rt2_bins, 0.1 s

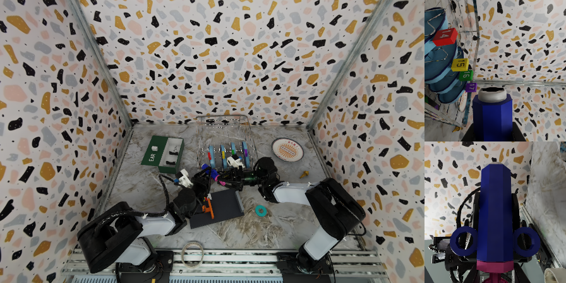R 255 25 195, -7 100 -3, -1 -4 -100, 29. L 295 73 192, 91 -42 -1, 4 4 100, 28. Camera -110 67 870, 64 -1 -77, 1 -100 2

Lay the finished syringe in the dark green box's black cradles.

0 128 128 128 128 128 128 208 128 128 128 128 128 128 211
